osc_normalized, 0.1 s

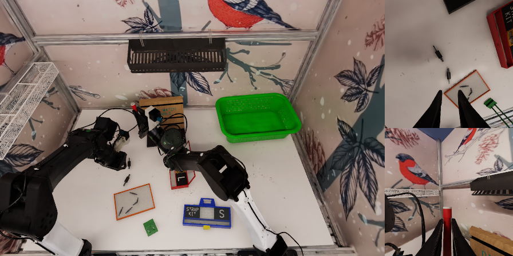R 463 147 276, 62 66 42, 74 -68 -3, 13. L 328 226 111, 17 -14 -97, -35 -93 7, 28. Camera -116 -58 876, 63 0 -77, -2 -100 -1

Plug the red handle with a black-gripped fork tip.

[0.000, 0.000, 0.000, 0.000, 0.000, 0.000, 1.00, -0.012, 0.003, -0.037, 0.023, 0.031, 0.004, 0.33]
